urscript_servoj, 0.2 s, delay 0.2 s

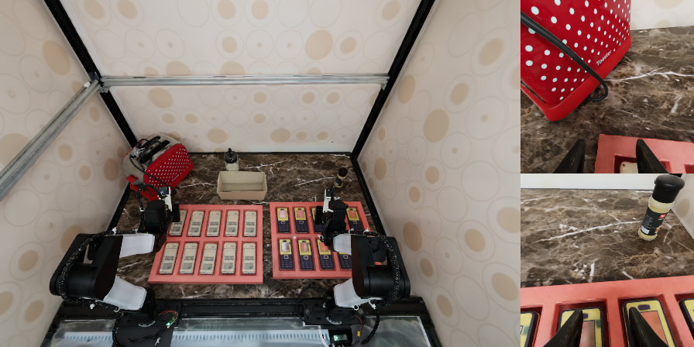R joints -3 86 23 30 4 -2, 370 -336 63, 84 -11 -53, -9 -99 6, 45. L joints -4 88 24 35 -11 1, 384 307 78, 88 12 -46, 8 -99 -11, 46. Camera -129 -55 885, 64 -1 -77, -1 -100 0
servoj([-0.0523, 1.4955, 0.4082, 0.5292, 0.0657, -0.0407]) # right
rq_move(132) # right
servoj([-0.0681, 1.5326, 0.4251, 0.6149, -0.1961, 0.0171]) # left
rq_move(131) # left

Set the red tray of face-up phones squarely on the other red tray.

servoj([-0.3038, 1.4004, 0.6153, -0.0407, -0.1369, -0.2463]) # right
rq_move(171) # right
servoj([-0.3206, 1.4360, 0.5071, 0.2708, -0.4035, -0.1817]) # left
rq_move(172) # left
